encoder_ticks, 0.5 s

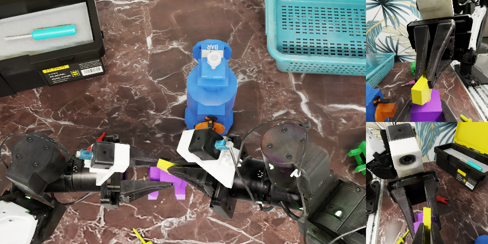R joints 46 66 42 2 -25 -9, 209 13 239, 27 90 -34, 96 -30 -2, 9. L joints -25 84 22 62 65 3, 212 36 205, -1 -100 2, -100 1 -6, 32. Camera 7 -2 857, 41 1 -91, 0 -100 -1
2570,2804,2531,2075,1763,1944,9,1760,3000,2303,2757,2792,2087,32

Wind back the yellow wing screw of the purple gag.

2449,2960,2701,1861,1412,1633,4,1760,3000,2302,2759,2798,2078,0
